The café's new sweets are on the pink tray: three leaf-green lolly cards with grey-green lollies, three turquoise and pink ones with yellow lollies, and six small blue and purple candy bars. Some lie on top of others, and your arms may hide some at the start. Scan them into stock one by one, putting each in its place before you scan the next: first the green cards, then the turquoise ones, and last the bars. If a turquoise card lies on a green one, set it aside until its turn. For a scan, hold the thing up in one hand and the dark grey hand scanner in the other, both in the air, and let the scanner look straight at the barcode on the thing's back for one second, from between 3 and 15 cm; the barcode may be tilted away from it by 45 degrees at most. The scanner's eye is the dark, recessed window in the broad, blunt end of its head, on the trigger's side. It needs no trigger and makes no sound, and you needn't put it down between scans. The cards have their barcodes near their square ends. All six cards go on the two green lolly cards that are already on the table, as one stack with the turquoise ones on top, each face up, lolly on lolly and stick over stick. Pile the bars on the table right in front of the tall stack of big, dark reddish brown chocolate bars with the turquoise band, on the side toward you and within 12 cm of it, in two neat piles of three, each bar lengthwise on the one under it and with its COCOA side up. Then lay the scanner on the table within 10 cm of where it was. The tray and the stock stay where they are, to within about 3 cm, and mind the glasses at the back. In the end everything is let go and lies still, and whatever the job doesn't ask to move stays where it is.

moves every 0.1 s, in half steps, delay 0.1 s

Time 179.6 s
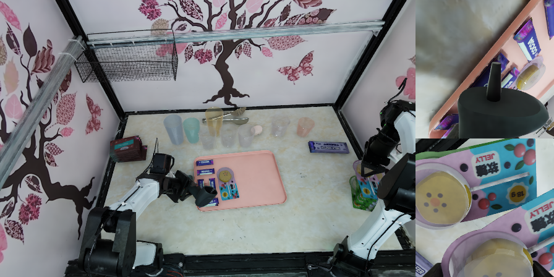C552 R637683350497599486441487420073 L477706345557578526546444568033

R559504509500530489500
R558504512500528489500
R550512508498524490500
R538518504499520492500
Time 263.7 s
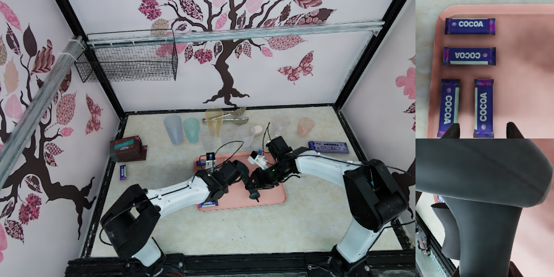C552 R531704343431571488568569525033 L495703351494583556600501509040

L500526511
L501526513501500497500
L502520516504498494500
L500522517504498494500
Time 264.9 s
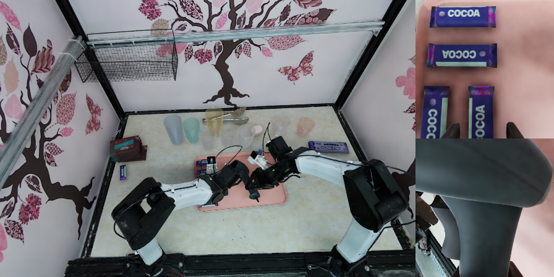C552 R531704343431571488568569525033 L495712353494582557600501509040

L500500506
L498502505
L498502505
L497502503
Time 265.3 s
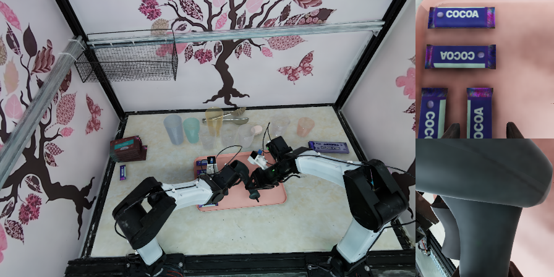C552 R531704343431571488568569525033 L495712353494582557600501509040

hold
hold
hold
hold
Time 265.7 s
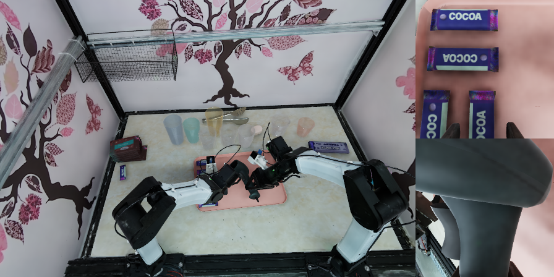C552 R531704343431571488568569525033 L495712354494582557600500510040

L502506499
L500508500
L500514500498500501500
L498516501
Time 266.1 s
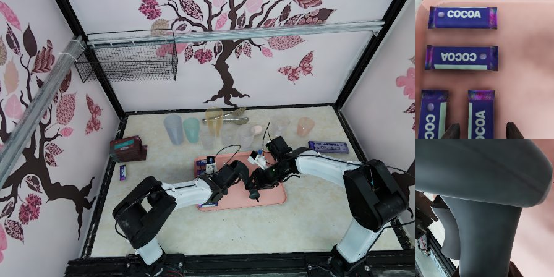C552 R531704343431571488568569525033 L495713354494582557600500510040

L500514500496500501500
L500514500
L501508502
L503502501
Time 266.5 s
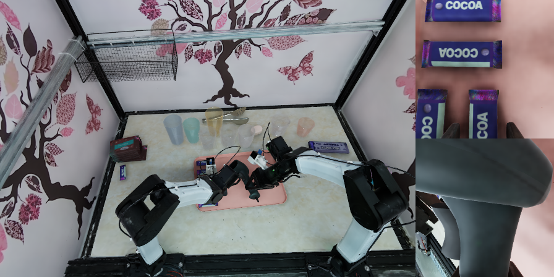C552 R531704343431571488568569525033 L494716354494583555600501510040

hold
hold
hold
L503498501500500500475
L503498501500500500475
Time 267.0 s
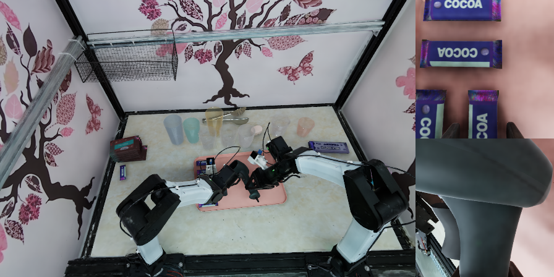C552 R531704343431571488568569525033 L494716354494583555600501510029

L503498501500500500486
L503498501500500500492
L503498501500500500493
L503498501500500500493
L503482501
L503466503
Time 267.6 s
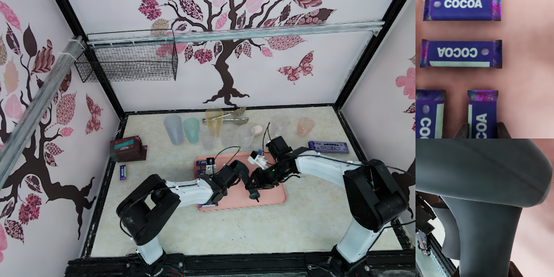C552 R531704343431571488568569525033 L494716354493583555600501510023

L506436510499498492490
L510412520498496484490
L512388532495492470490
L515382537492490462490
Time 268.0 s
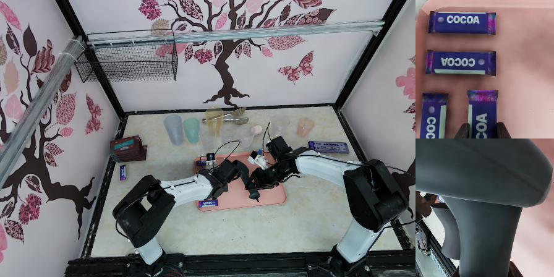C552 R531704343431571488568569525033 L496706357497584554599495512023

L516386537486488458490
L519392531483488457490
L519408522482490460490
L518422514484492463490
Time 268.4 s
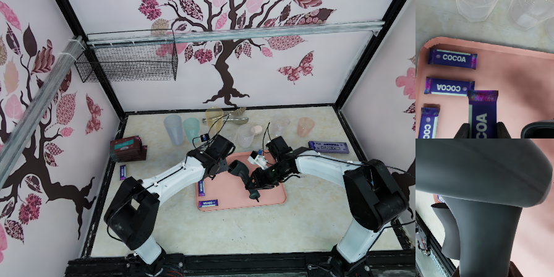C552 R531704343431571488568569525033 L498689366511585551595476519023

L513454499486496475490
L509478490488498485490
L506494487493500492490
L504494494496498495490
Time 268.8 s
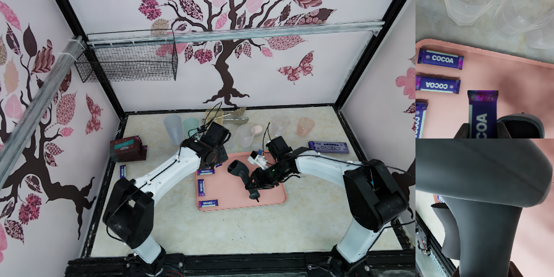C552 R531704343431571488568569525033 L500685366518587546593469522023

L504490499
L504488500
L505488502
L503488503
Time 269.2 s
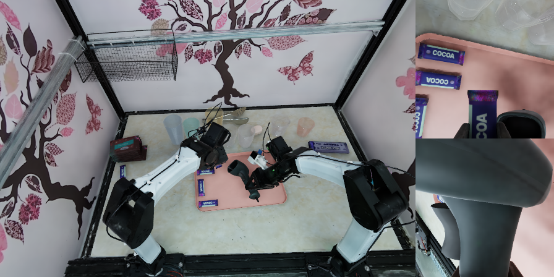C552 R531704343431571488568569525033 L500684366518587546592469524023

L503492501
L500496500
L500496500
L500496500
L500496500
L500496500
L500496500
L500496500
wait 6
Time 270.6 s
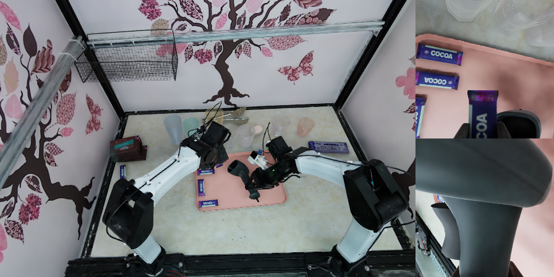C552 R531704343431571488568569525033 L500684366519587546592468524023

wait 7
L475506503501500502490
L452512504501500504490
L425518506501500508490
L412528504502502510490
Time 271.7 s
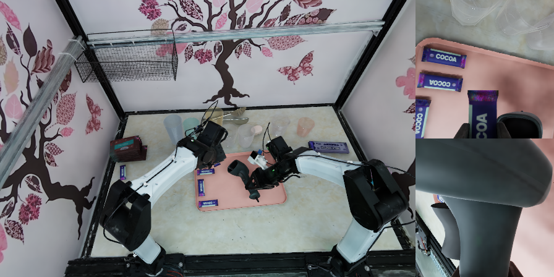C552 R531704343431571488568569525033 L494683367517586548591468526023

L418530504500506511490
L420532503501508513490
L420530505502510512490
L420532503502510512490
